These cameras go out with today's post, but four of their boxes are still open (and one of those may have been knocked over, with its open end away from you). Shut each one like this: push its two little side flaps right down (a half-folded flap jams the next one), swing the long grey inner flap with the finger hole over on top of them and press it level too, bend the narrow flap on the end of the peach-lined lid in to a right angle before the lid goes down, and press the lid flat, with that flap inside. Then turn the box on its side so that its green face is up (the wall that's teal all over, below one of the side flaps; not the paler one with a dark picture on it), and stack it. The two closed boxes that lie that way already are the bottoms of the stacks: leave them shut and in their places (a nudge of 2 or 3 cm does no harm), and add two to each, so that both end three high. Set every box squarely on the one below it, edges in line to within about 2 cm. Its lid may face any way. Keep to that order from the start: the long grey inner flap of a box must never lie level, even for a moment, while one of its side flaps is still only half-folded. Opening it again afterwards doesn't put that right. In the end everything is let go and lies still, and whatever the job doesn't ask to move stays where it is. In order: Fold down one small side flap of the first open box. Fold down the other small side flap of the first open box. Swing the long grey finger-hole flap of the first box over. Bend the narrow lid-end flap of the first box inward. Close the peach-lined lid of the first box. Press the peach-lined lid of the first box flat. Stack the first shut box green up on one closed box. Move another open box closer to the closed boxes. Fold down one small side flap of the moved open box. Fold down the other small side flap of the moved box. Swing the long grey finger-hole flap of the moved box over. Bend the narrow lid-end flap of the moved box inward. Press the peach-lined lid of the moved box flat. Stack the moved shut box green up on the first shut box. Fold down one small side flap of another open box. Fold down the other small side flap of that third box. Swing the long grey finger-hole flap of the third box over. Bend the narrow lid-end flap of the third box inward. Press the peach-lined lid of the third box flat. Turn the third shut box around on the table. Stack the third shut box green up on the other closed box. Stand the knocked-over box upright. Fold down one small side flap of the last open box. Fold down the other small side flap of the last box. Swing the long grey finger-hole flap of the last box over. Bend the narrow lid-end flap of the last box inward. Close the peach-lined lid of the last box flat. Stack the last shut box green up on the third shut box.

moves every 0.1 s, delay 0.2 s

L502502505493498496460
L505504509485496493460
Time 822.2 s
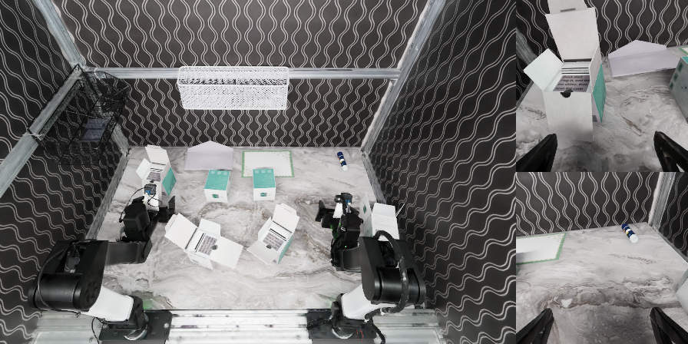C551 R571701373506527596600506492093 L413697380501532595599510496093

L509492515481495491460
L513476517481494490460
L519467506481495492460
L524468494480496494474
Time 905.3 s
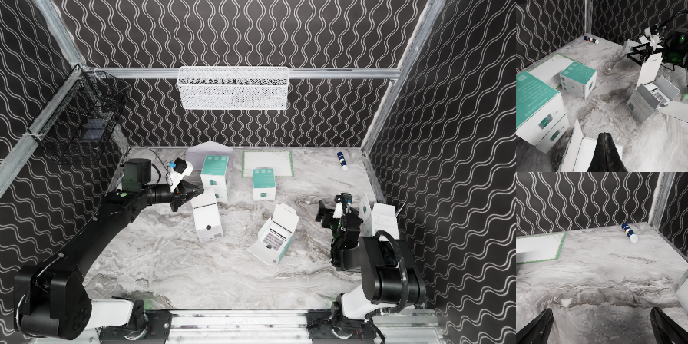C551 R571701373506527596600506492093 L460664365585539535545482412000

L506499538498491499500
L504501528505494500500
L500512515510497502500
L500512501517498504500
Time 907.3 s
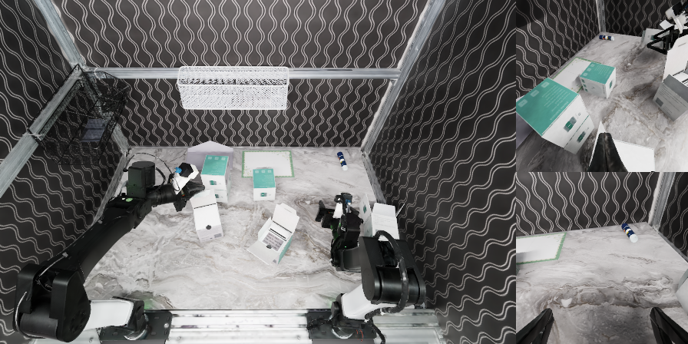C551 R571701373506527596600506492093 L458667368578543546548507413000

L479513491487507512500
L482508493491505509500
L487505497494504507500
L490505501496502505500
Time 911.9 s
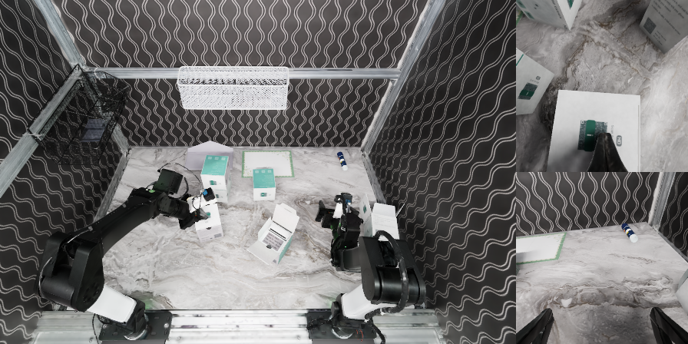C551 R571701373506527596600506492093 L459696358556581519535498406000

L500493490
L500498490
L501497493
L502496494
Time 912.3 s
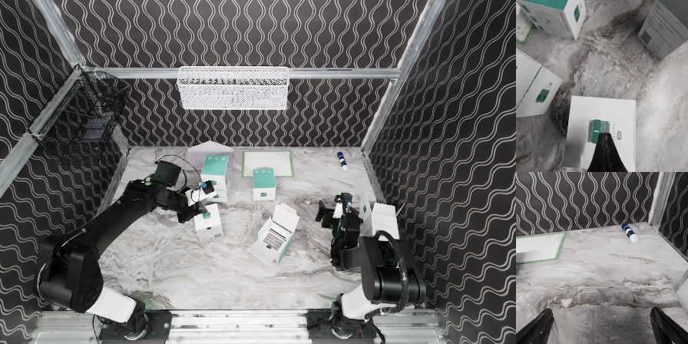C551 R571701373506527596600506492093 L459690359556580519535498406000

L502496495
L502497496
L501500497
L500503498
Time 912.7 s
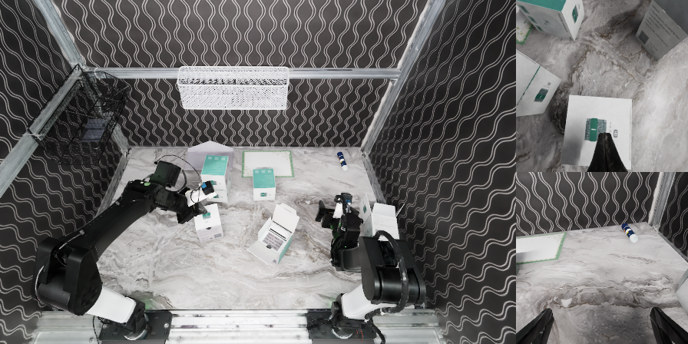C551 R571701373506527596600506492093 L460689358556580519534499406000

L499504499
L499504498
L500503499
L500502499
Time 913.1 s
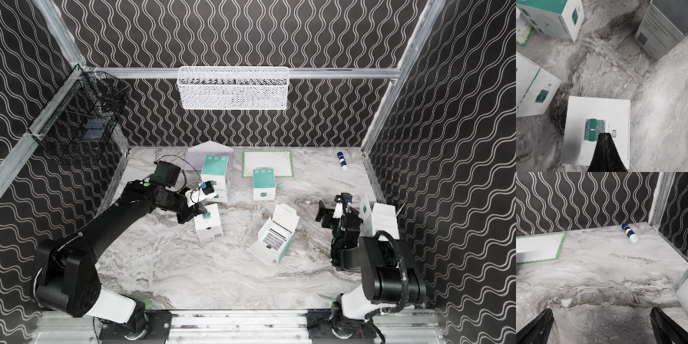C551 R571701373506527596600506492093 L460688358557580520534499406000

hold
hold
L492508498497498512540
L483515495495496525540
L481511495495497535540
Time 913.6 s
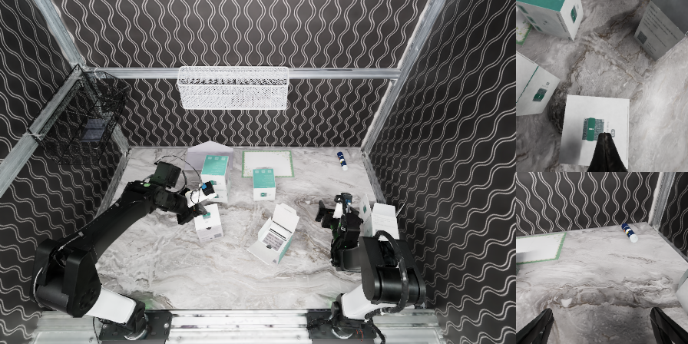C551 R571701373506527596600506492093 L460689357556581519535498406008

L481503499498498540540
L484498502500500539540
L485497501501500537527
L488498502501501529511
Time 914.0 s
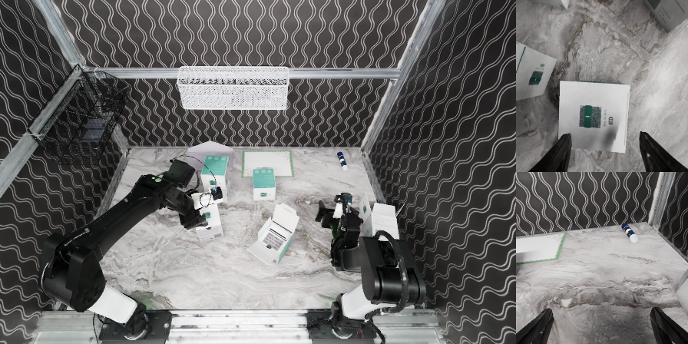C551 R571701373506527596600506492093 L458691355530594517533507406073

L492498504501501523500
L495503508501500513500
L499508512502500506500
L498512509500499503500
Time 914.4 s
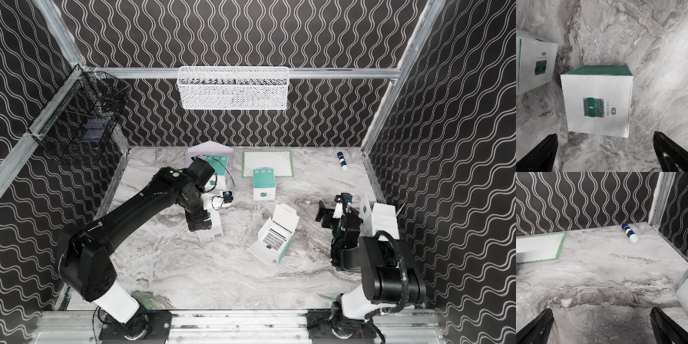C551 R571701373506527596600506492093 L458689355507598519526517405092

L498513507499499503500
L497513504498499503500
L497511503498499503500
L497509503499499503500
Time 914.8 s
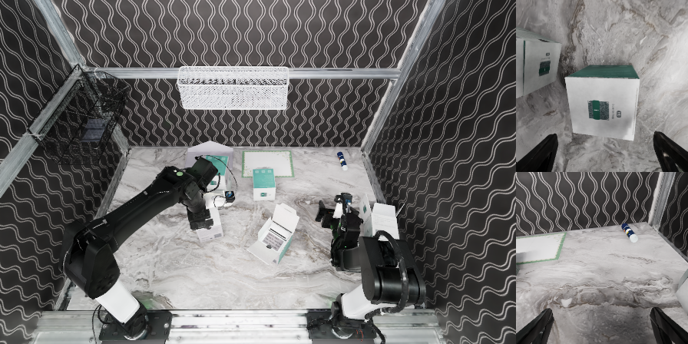C551 R571701373506527596600506492093 L459690357505598520526518405092

L497508503
L497508503
L497508503
L498507502
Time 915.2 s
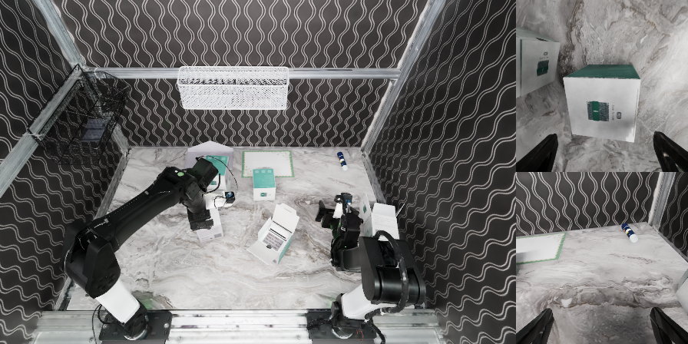C551 R571701373506527596600506492093 L458691357504598520526518405092

L498505501
L499502501
hold
hold
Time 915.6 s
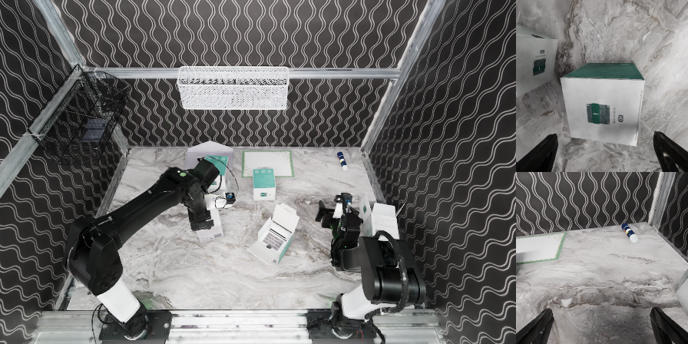C551 R571701373506527596600506492093 L458693357502598519526518405092

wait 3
L501503500
L502508500
L502513501
L502516501
L501513503
L501510505
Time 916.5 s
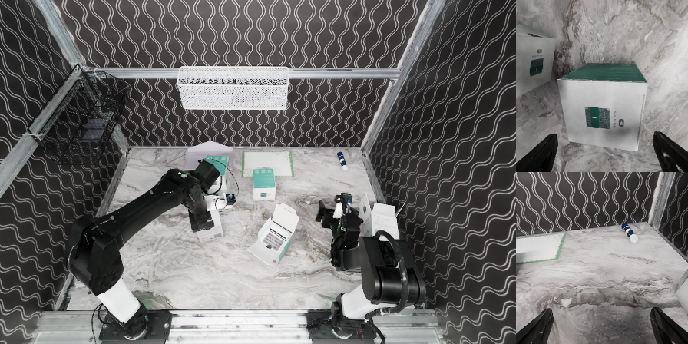C551 R571701373506527596600506492093 L458695357501598519526518405092

L500505508
L498503509
L497503509
L497502508
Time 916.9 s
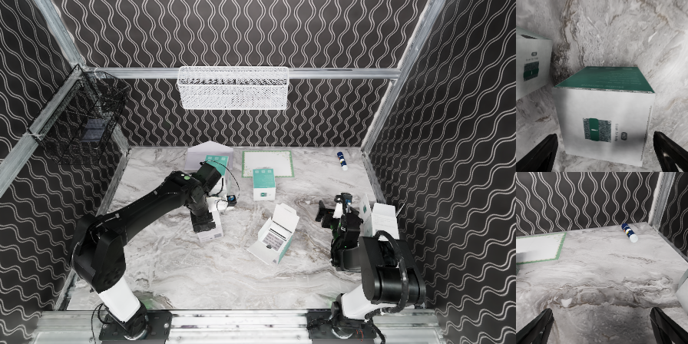C551 R571701373506527596600506492093 L458699358501598519526518405092

L499503506500502499500
L500505505499502499500
L500505503
L501506503497502498500
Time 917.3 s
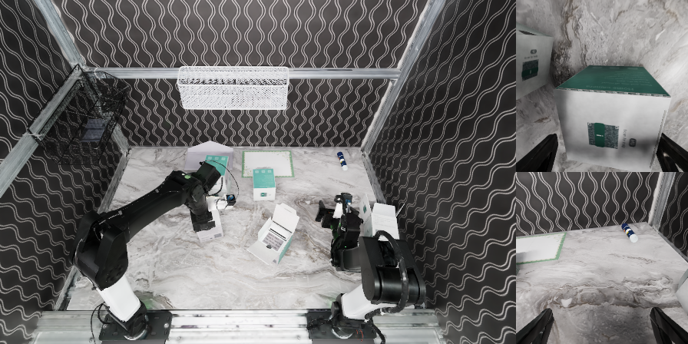C551 R571701373506527596600506492093 L457700360501598518527517405092

L501507502495502497500
L501507502494501496500
L501506501490501495500
L502503501487502494500
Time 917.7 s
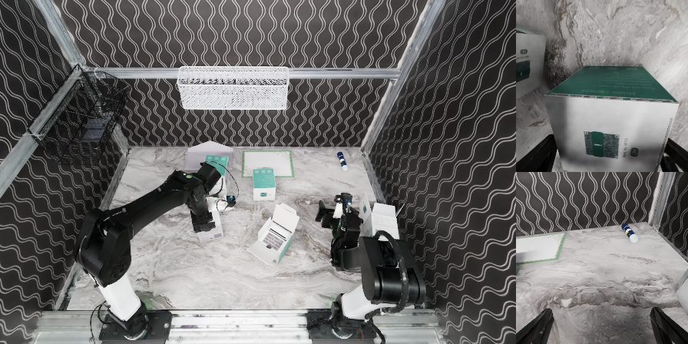C551 R571701373506527596600506492093 L457703360501599514527513405092

L503499501490502495500
L503497500494502496500
L503495499497502497500
L502494499498502497500
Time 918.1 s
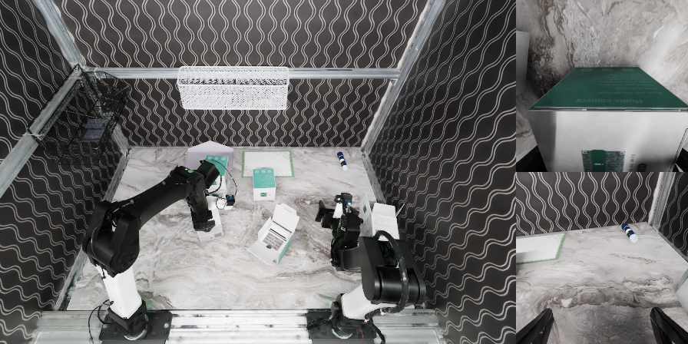C551 R571701373506527596600506492093 L457707360503600504528503404092

L502494499498502497500
L502495499498502497500
L502495499499502498500
L501497499
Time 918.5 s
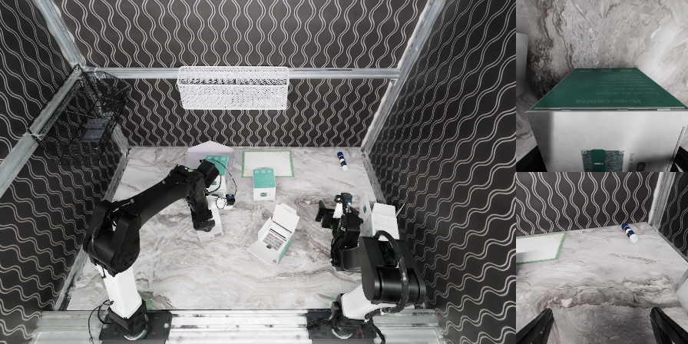C551 R571701373506527596600506492093 L457706360504600503528501404092

hold
hold
hold
hold
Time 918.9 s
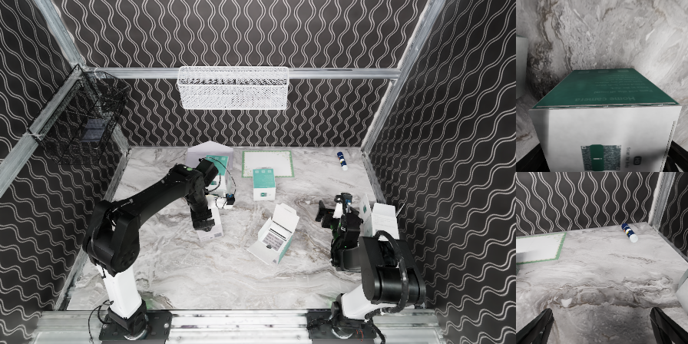C551 R571701373506527596600506492093 L458705360506600502526500403092

hold
L500499500500500500495
L500498500500500500495
L501490501501500499490
L502482503503500498490
L502473500503500498490
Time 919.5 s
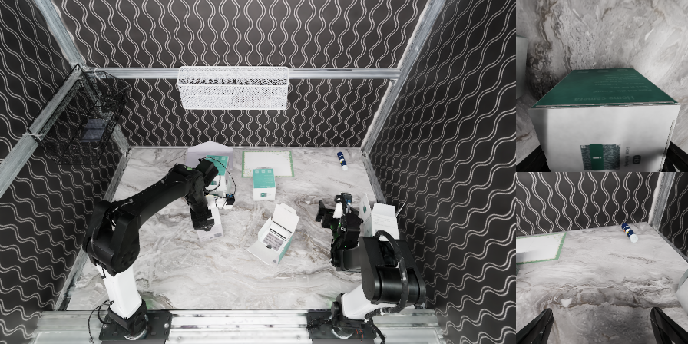C551 R571701373506527596600506492093 L458705360506600501526500403087

L501466499503500497490
L504459502505499496490
L507453506507498494490
L529448516517494484495
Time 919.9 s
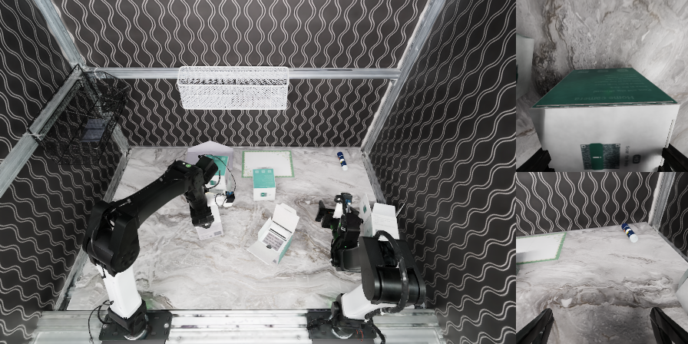C551 R571701373506527596600506492093 L458701360506600501526499403081

L550446524526491473495
L565437524532489464495
L575428522534489458505
L573418522535489455500
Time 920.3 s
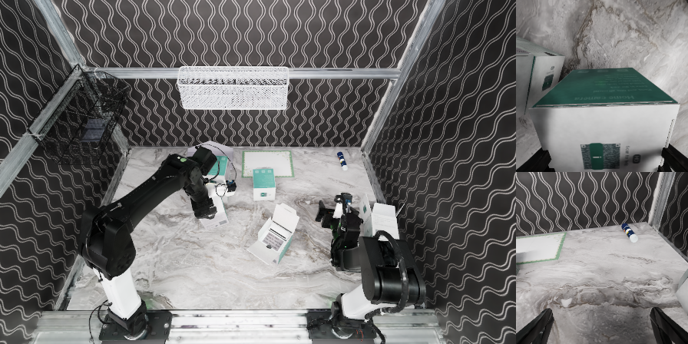C551 R571701373506527596600506492093 L464690365517598514531508405081

L569410525536489453500
L557402529539487452500
L548393532542486452500
L532388534544484452500
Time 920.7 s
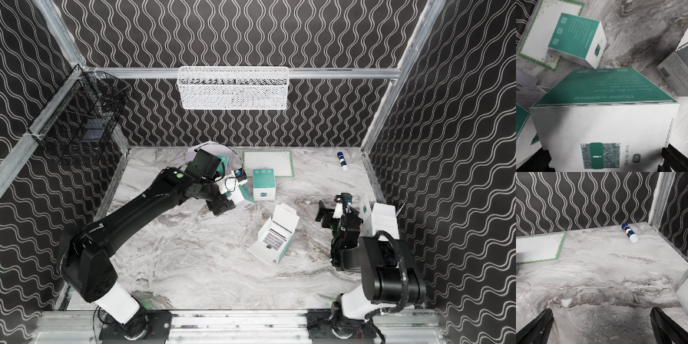C551 R571701373506527596600506492093 L481676367543581540544519413081

L520381535546482452500
L500382535546478452500
L486382533546475452500
L470392531543472453500
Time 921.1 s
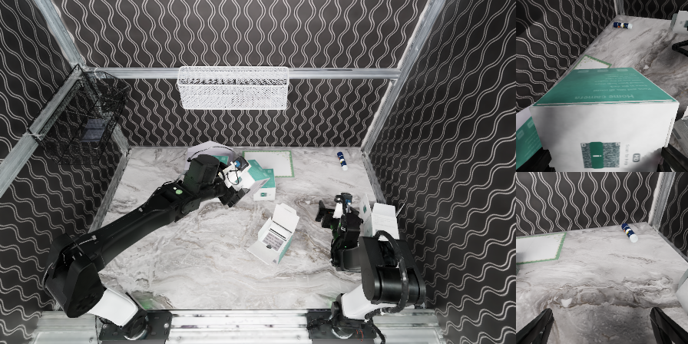C551 R571701373506527596600506492093 L489662375557551565562525426081

L458400530541469454500
L447411525538468454500
L438421523535467454500
L437441519531469458500
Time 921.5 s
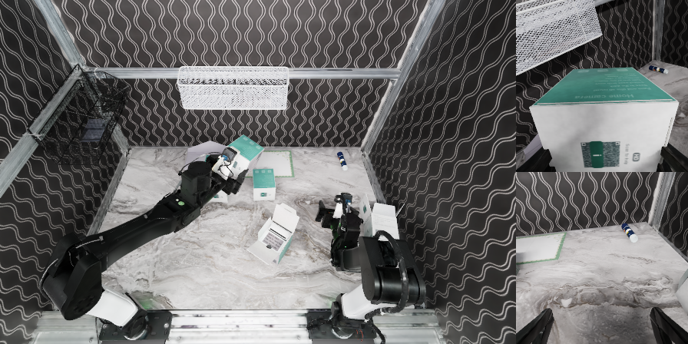C551 R571701373506527596600506492093 L484652384548518586583522449081

L439456514527472462500
L449465508524478468500
L457467503523482473500
L472471497521489478500
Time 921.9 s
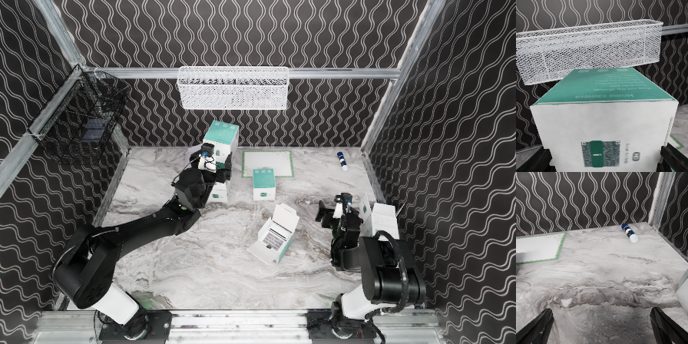C551 R571701373506527596600506492093 L468650393522495598597507479081

L483478492519495483500
L490484490517498486500
L493488491516499488500
L494492492513499489500
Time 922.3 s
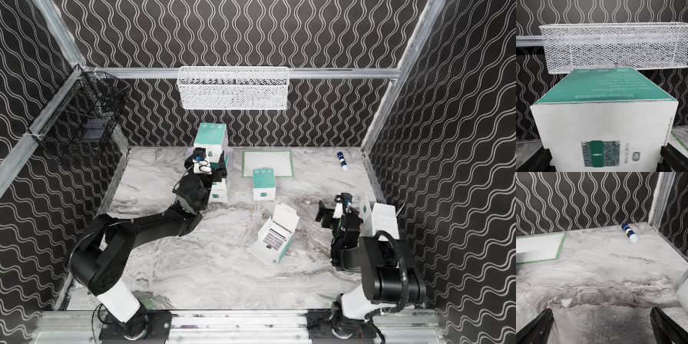C551 R571701373506527596600506492093 L462655396510489599599500490081

L494495493511499491500
L494501494506498494500
L496507496503498496500
L495507495502498497500
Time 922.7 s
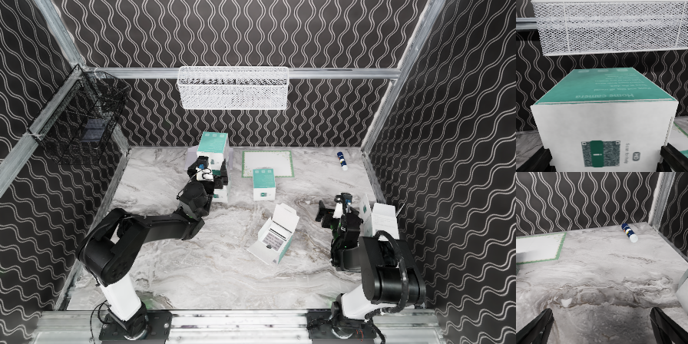C551 R571701373506527596600506492093 L462665397510493599599501490081

L495507495501498497500
L495503495502498497500
L495502495502498497500
L495502495502498498500
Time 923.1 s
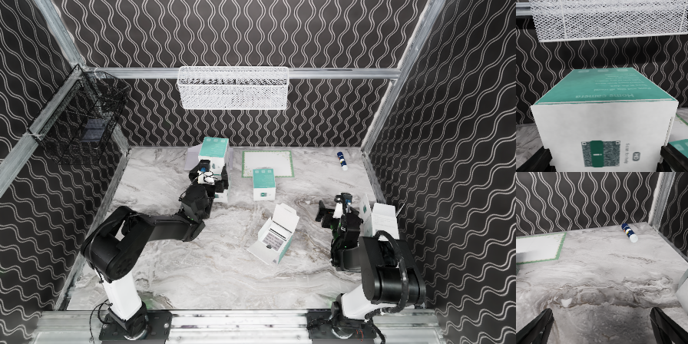C551 R571701373506527596600506492093 L462670397510496599599502490081

L496501495502498498500
L495501495502498498500
L495501495502498498500
L496501496
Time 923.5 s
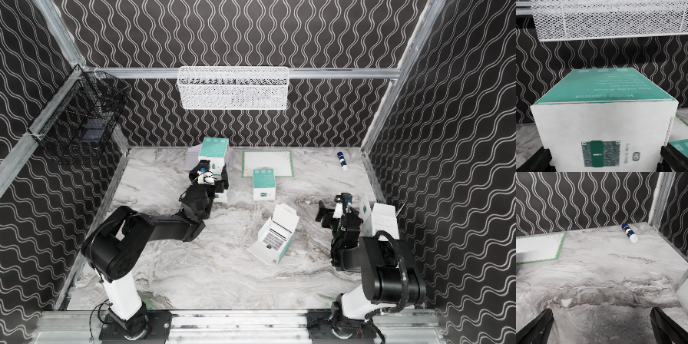C551 R571701373506527596600506492093 L462670397510496599599502490081

L497501497
L498500499
hold
hold
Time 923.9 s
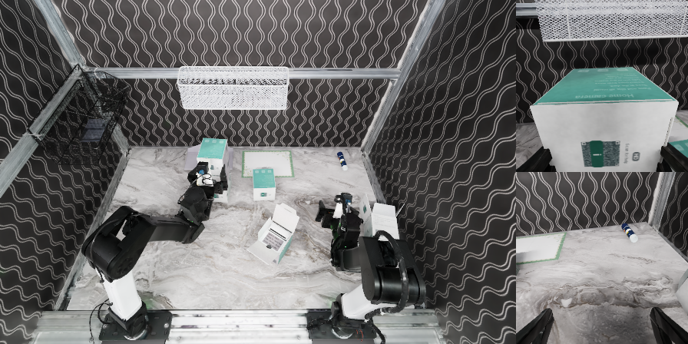C551 R571701373506527596600506492093 L461671396510494599600500490081

hold
hold
hold
L500499500500500500514
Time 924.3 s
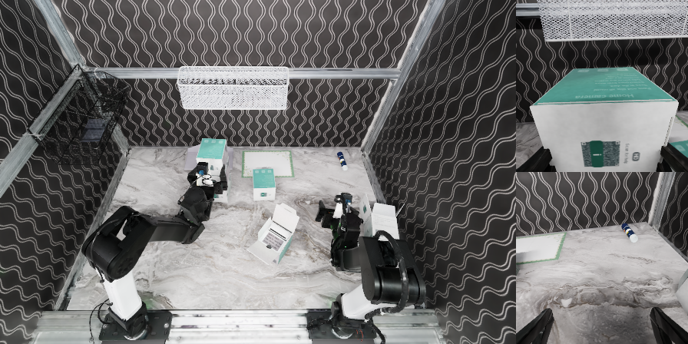C551 R571701373506527596600506492093 L461671395509494599600500491081

L500499500500500500512
L500499500500501500508
L502499500
L503499500
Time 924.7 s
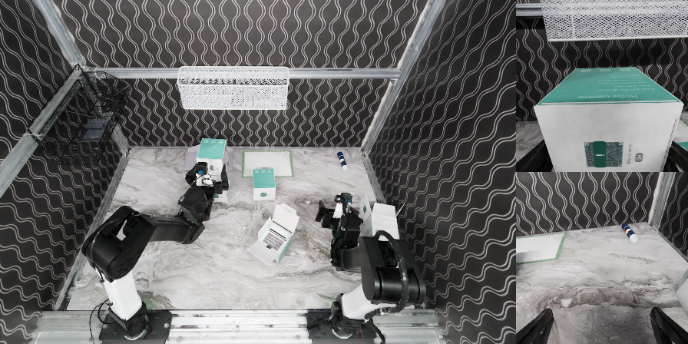C551 R571701373506527596600506492093 L460671395507494600600500493092

L502499500
L502498500
L502499500
L501498500
L500498500
L500498500
L499498500
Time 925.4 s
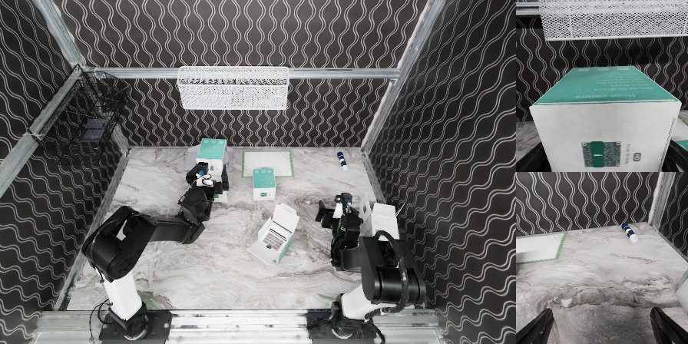C551 R571701373506527596600506492093 L461671395509494599600500491092

L499498500
L499497500
L499498500
L499498500
L499493500
L499488500
L500477500
L500464500
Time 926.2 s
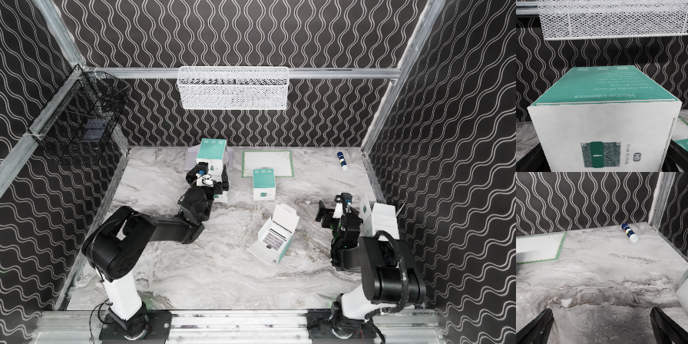C551 R571701373506527596600506492093 L461671396509495599600501491092

L501450500
L502441502503500498500
L502443502
L501451502
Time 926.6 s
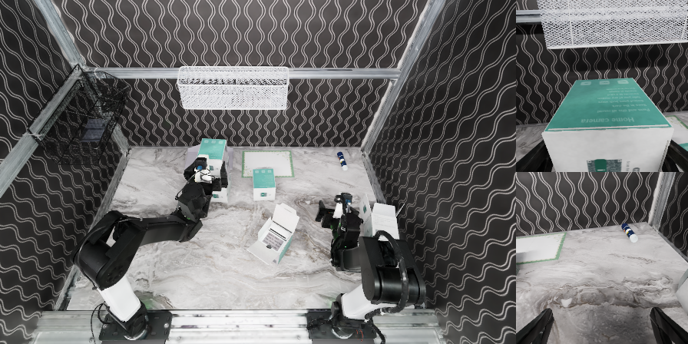C551 R571701373506527596600506492093 L460663395509495599600501491092

L501471501
L501485501
L501493501
L502492502
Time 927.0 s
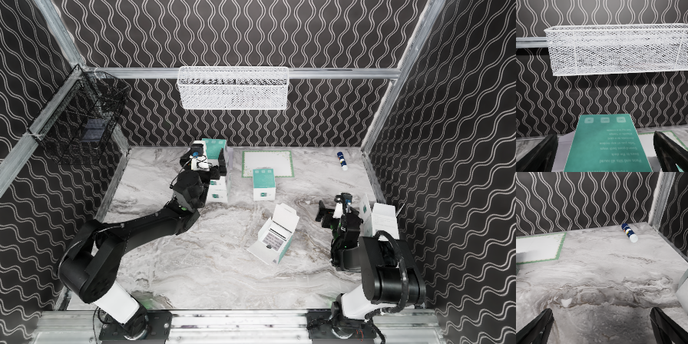C551 R571701373506527596600506492093 L461650395509493599600500491092

L501489501
L501487501
L501487501
L501489500
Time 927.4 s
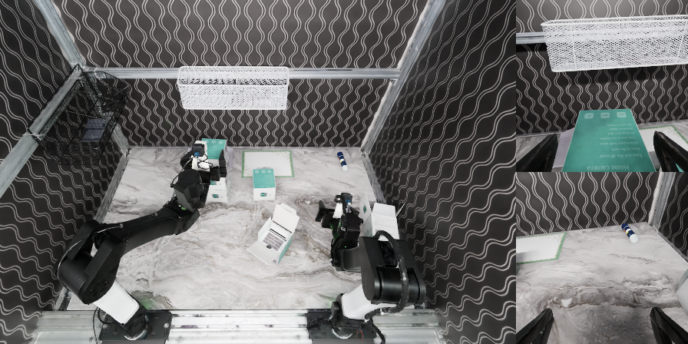C551 R571701373506527596600506492093 L461652396509496600600501491092

L500493500
L500496499
L500497499
L500498499
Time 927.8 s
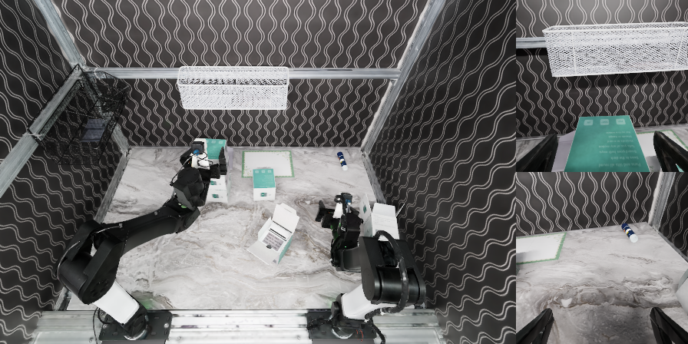C551 R571701373506527596600506492093 L461649396509494599600500491092

hold
hold
hold
hold
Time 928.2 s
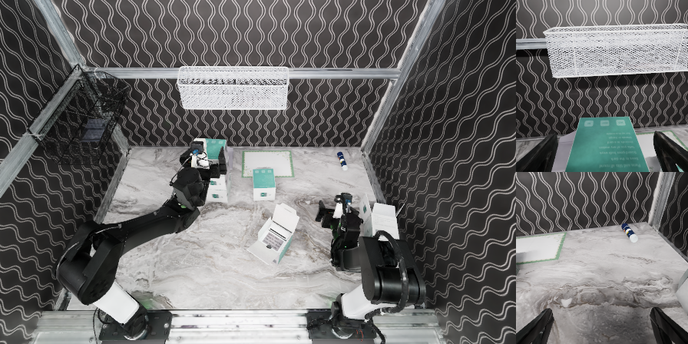C551 R571701373506527596600506492093 L461649396509494599600500491092

R510507495492503499500 L516503494494507510495
R520513491484506499500 L531507489489515520495
R532507486480510499500 L541514482483522528490
R539499484478512499500 L547523476480526533490
R542497477476513500500 L546534472477527536490
R543498471474514502500 L543542470476528538490
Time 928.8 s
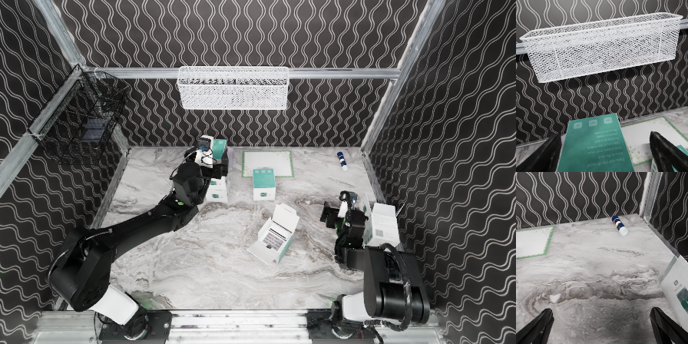C551 R578700371513535593599505485093 L467647394520503598597513479082

R543500464473514505500 L539548467476529537490
R542499461473515506500 L535550465476529536490
R537496461476514507500 L531550462476530534490
R532494464479512506500 L528549460476531533490
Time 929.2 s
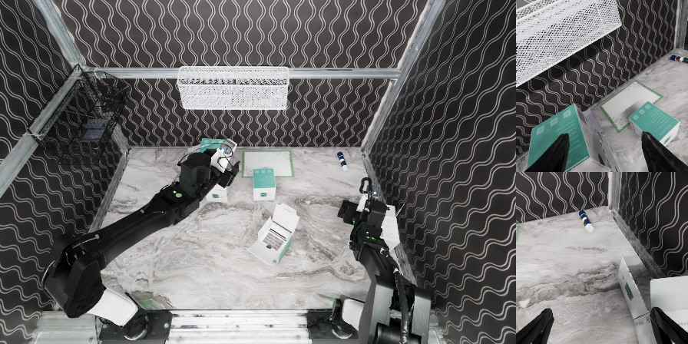C551 R593693366527550583595502468093 L481651387540530586580534451068

R526490472486510504500 L525552458475532532490
R522486480491508502500 L522555455474532531490
R511490487495504501500 L518555453473533528490
R505494492496502501500 L515553450473533527490
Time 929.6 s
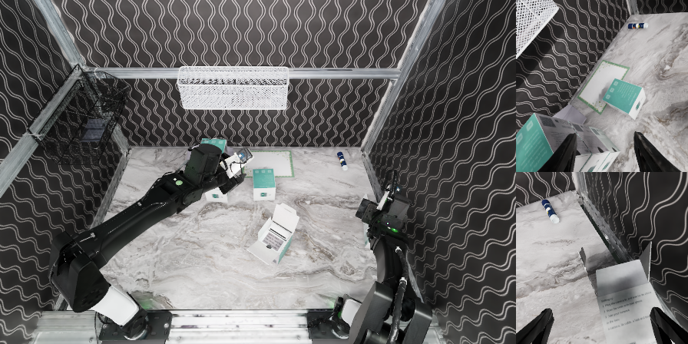C551 R605688358535562570589501454093 L490655377550555567553542426053

R501498494497500500500 L512552449472533525490
R500497496 L511551447472533523490
R501495497 L510550447471532521490
R501494497 L508549447471531519490
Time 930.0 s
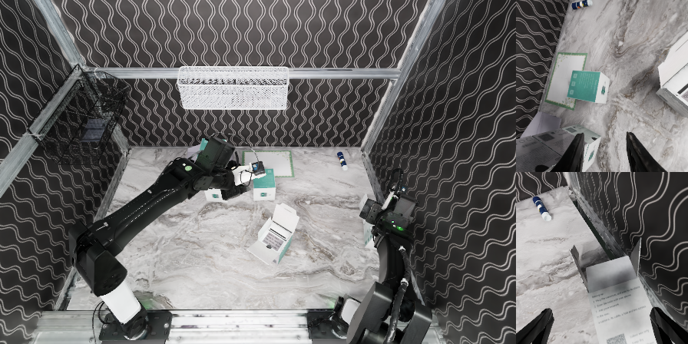C551 R607687356536565567588500452093 L496663367552577538520533408039

R501494498 L507544452473528517490
R501495499 L506541456476525515490
R501498500 L506535466481519511490
L506531474484514509490
